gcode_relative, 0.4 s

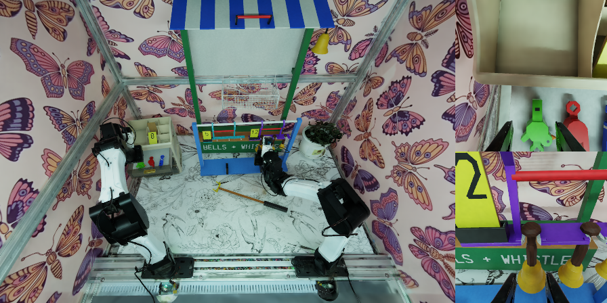R 473 -107 203, 98 3 -19, 3 -100 0, 26. L 394 466 241, 50 11 -86, 20 -98 0, 39. Camera -115 62 903, 63 0 -78, -1 -100 -1

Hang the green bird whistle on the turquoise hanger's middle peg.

T1 G91 G1 X0.0 Y0.0 Z0.0 A0.0 B0.0 C0.0 S26.3
T2 G91 G1 X-0.4 Y-0.1 Z0.3 A-0.1 B0.1 C-0.1 S39.4
